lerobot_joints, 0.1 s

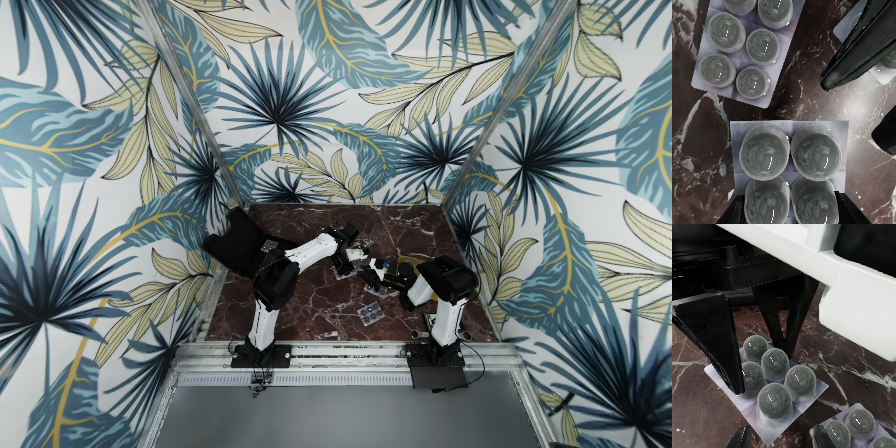R joints 22 113 20 81 -42 -8, 294 -64 78, 42 89 -18, 90 -43 -2, 34. L joints -41 116 92 -55 8 29, 308 7 78, 2 -22 -98, -95 -32 5, 50. Camera -103 63 900, 62 -2 -78, -1 -100 2
{"right_j1.pos": 21.9, "right_j2.pos": 112.8, "right_j3.pos": 19.7, "right_j4.pos": 80.7, "right_j5.pos": -41.8, "right_j6.pos": -8.1, "right_grip.pos": 37, "left_j1.pos": -40.6, "left_j2.pos": 116.2, "left_j3.pos": 91.8, "left_j4.pos": -55.1, "left_j5.pos": 7.9, "left_j6.pos": 28.9, "left_grip.pos": 54}

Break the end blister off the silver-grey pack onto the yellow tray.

{"right_j1.pos": 22.4, "right_j2.pos": 113.0, "right_j3.pos": 19.4, "right_j4.pos": 81.9, "right_j5.pos": -40.0, "right_j6.pos": -7.4, "right_grip.pos": 37, "left_j1.pos": -41.0, "left_j2.pos": 116.1, "left_j3.pos": 91.9, "left_j4.pos": -53.1, "left_j5.pos": 6.4, "left_j6.pos": 28.3, "left_grip.pos": 50}
